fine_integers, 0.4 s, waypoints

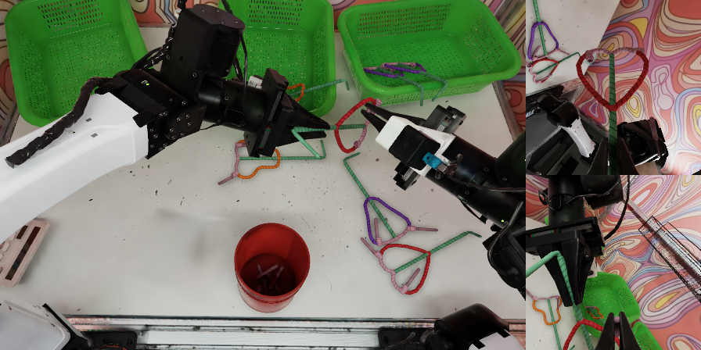R 260 -138 318, 70 71 -7, 55 -47 69, 4. L 271 -77 268, -4 -94 -34, 51 -32 80, 7. Camera -16 15 690, 45 -3 -89, -1 -100 3
25993,-13765,31775,-16192,-16087,-21295,446,27126,-7702,26813,18786,4862,-4013,667

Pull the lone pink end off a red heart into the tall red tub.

26899,-14380,27488,-17948,-16075,-19681,112,26911,-7793,27789,18687,4528,-3944,364
